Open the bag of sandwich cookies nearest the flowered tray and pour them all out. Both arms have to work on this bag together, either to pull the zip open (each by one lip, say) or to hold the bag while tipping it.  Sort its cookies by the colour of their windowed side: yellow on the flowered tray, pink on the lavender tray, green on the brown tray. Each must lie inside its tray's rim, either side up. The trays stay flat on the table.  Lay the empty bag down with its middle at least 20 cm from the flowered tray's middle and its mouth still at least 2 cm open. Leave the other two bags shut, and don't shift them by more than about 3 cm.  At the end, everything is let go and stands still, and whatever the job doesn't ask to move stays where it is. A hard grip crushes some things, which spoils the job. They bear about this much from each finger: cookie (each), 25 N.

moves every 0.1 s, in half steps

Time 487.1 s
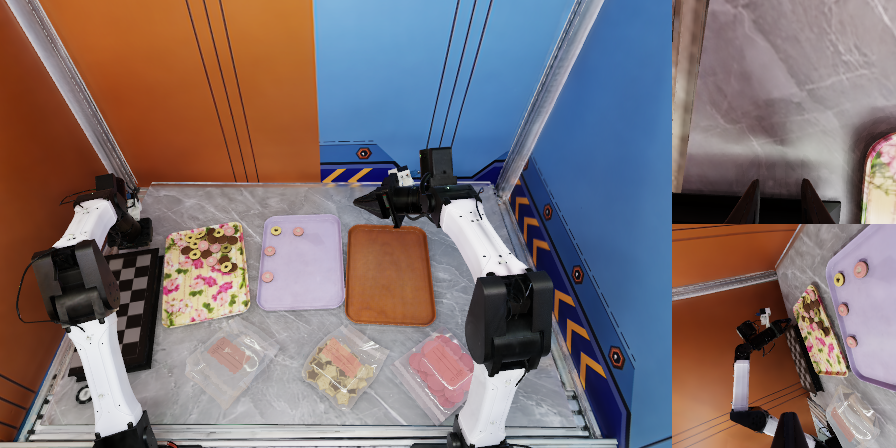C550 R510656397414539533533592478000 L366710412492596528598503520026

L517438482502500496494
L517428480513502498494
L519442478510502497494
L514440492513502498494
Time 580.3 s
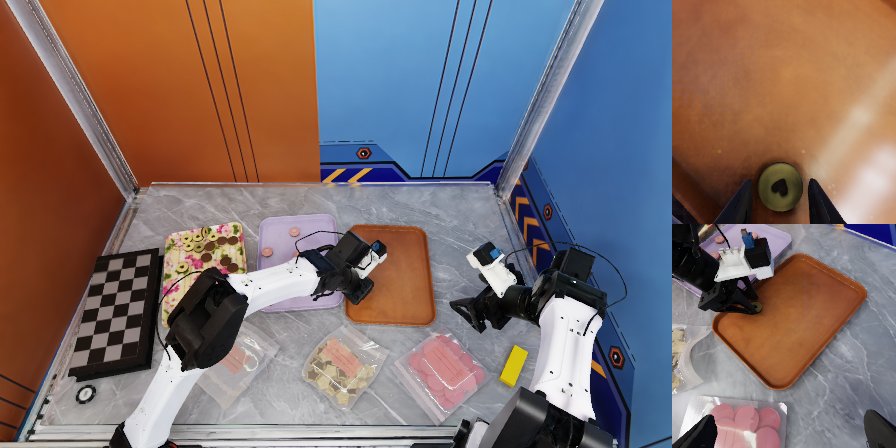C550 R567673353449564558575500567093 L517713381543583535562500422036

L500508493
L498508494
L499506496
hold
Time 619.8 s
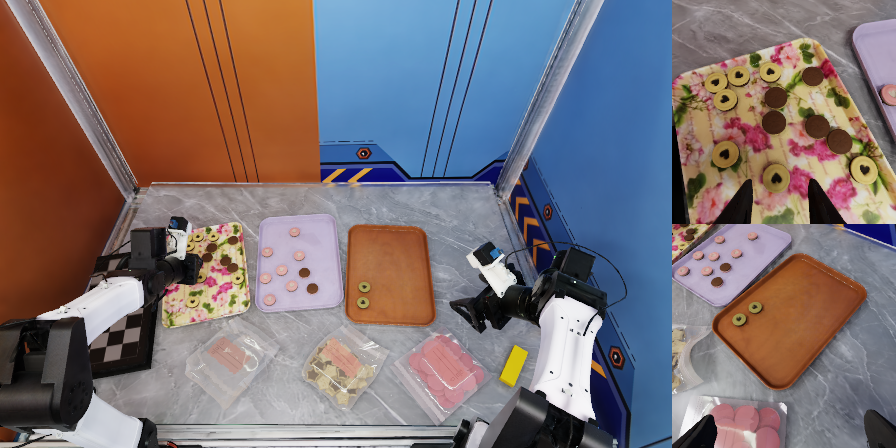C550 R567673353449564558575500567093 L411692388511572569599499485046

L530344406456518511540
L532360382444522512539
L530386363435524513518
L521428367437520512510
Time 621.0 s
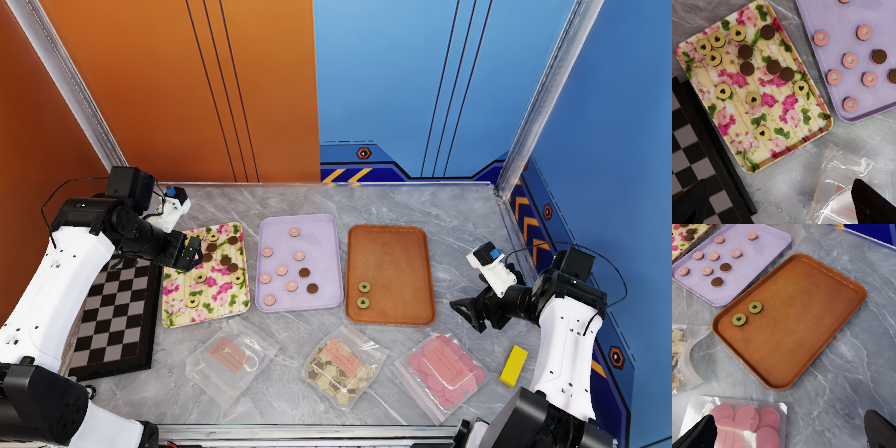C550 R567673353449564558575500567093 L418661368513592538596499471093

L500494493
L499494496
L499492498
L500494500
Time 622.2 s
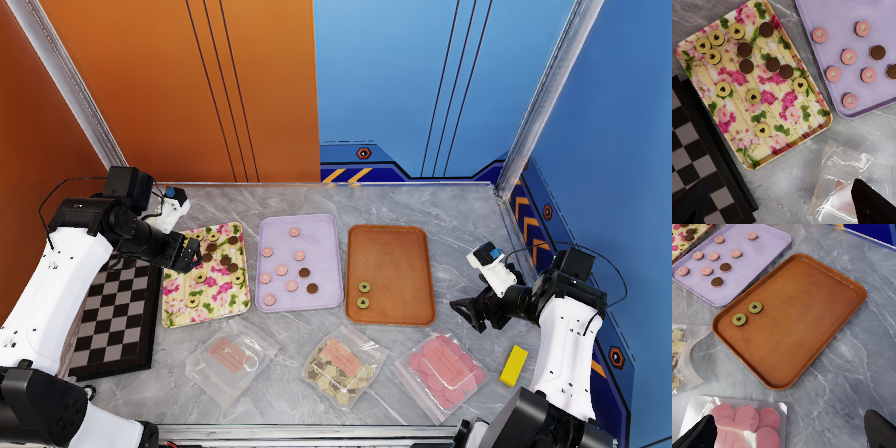C550 R567673353449564558575500567093 L418661367513592538595499469093

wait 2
L514510502497502502500
L526518501492506503500
L563544501483514508500
L590568500474518512500
L608588497466520515500
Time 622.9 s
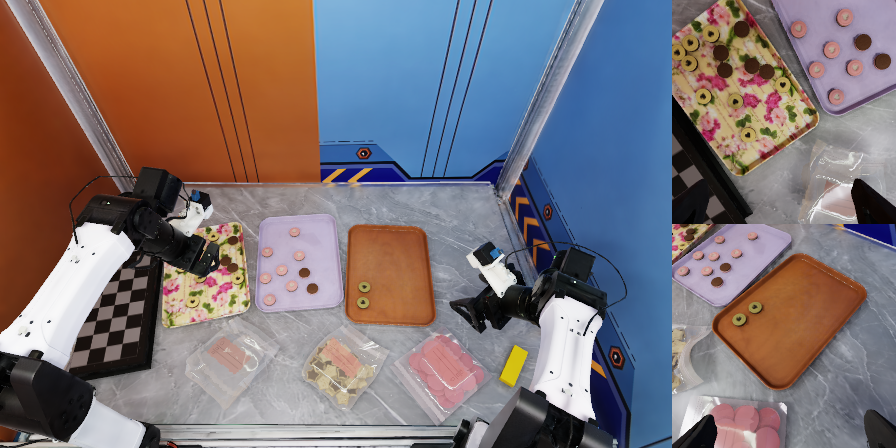C550 R567673353449564558575500567093 L430665367513594531591501459093

L605594494463518517500
L600588493464516519500
L597584493466516521500
L599586489466518521500
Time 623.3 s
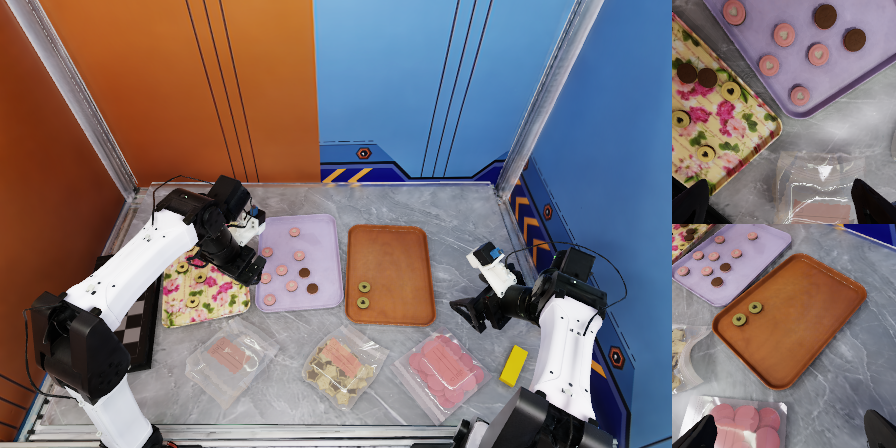C550 R567673353449564558575500567093 L449678368509598515584501446093

L598590484464518522500
L572574484467514519500
L546560481473508517500
L512536479480502513500
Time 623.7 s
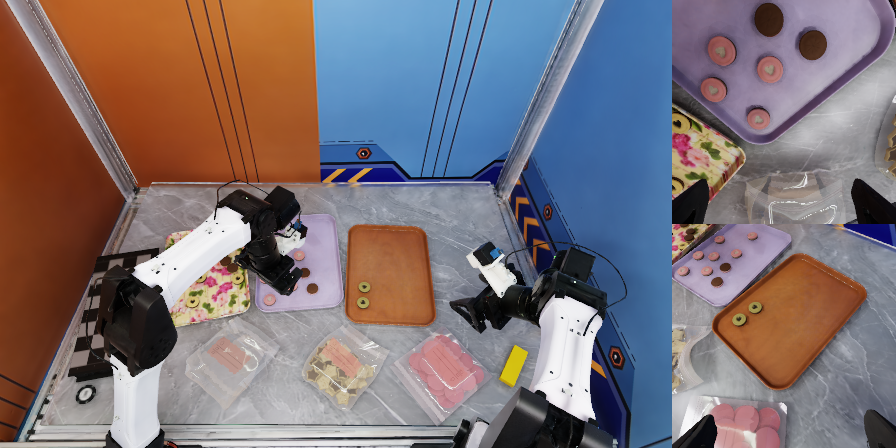C550 R567673353449564558575500567093 L464687368504600504578500437093

L493522480484498512500
L488516484487496510500
L489520486487496510500
L489524486487496510500
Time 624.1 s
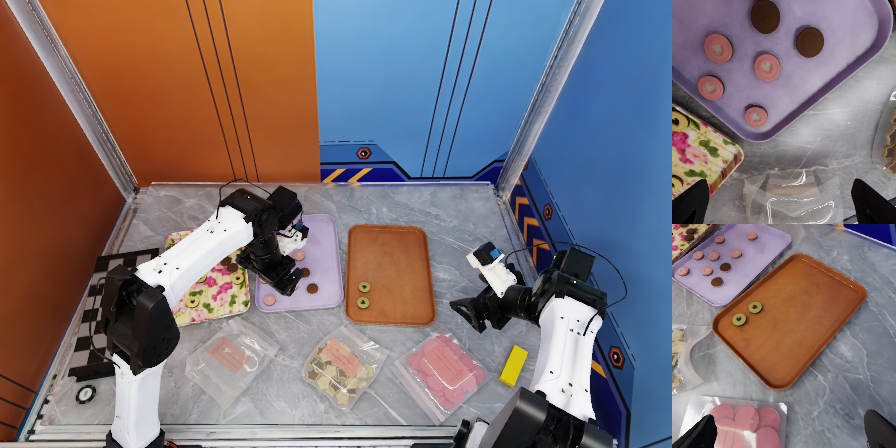C550 R567673353449564558575500567093 L464687367503600503578500437093

L489524486487498510500
L492520489490498507500
L494512492494498505500
L496502495
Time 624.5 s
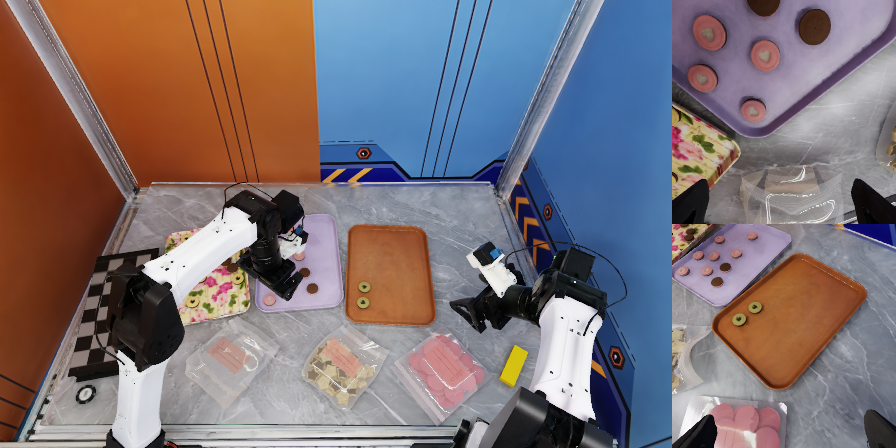C550 R567673353449564558575500567093 L463690366499600498579499438093

hold
hold
hold
hold
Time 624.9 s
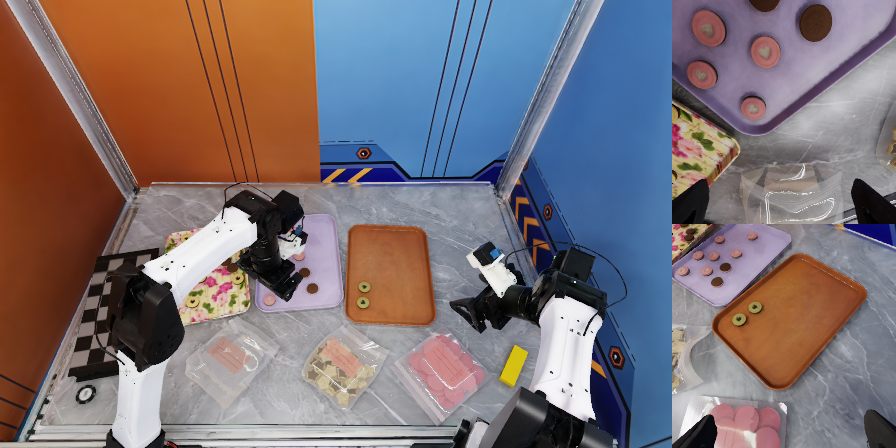C550 R567673353449564558575500567093 L463690366499600497579499439093

hold
hold
hold
hold
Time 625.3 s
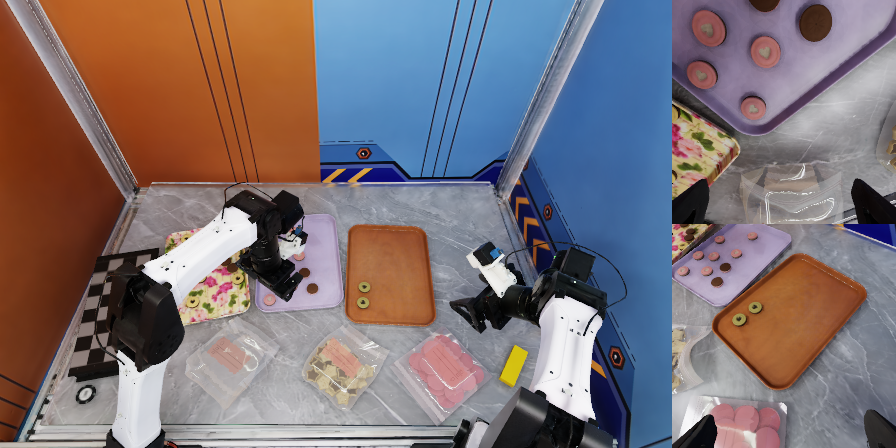C550 R567673353449564558575500567093 L463690366499600497579499439093

hold
hold
hold
hold
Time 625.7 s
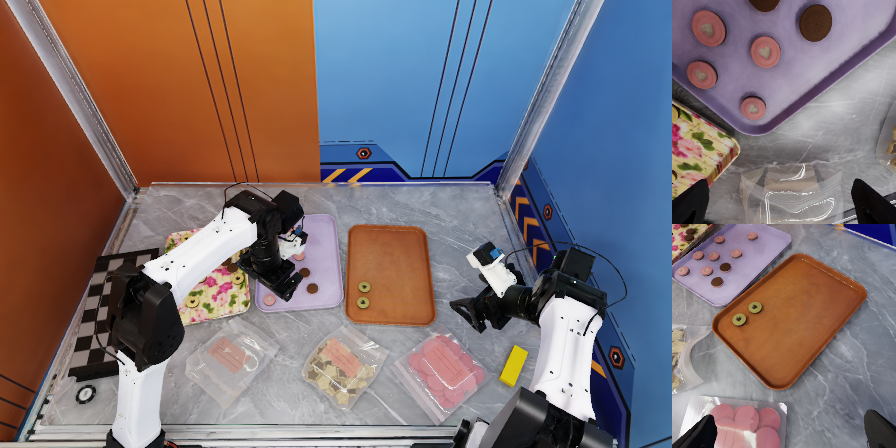C550 R567673353449564558575500567093 L463690366499600497579499439093

hold
hold
hold
hold
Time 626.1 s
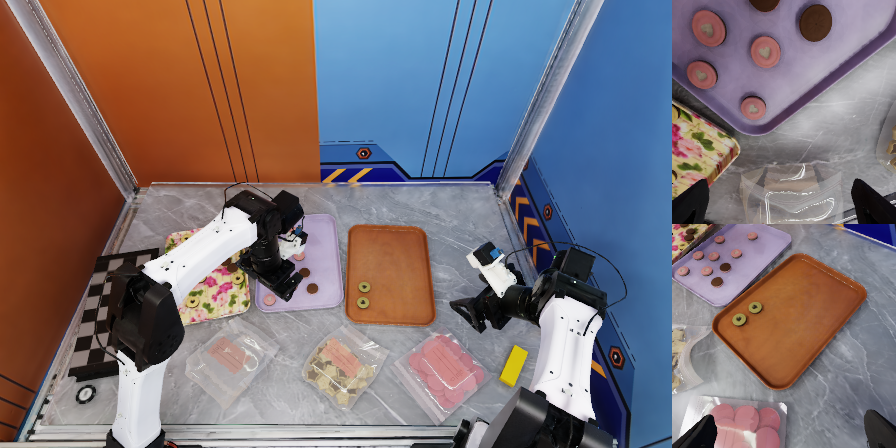C550 R567673353449564558575500567093 L463690366499600497579499439093

done
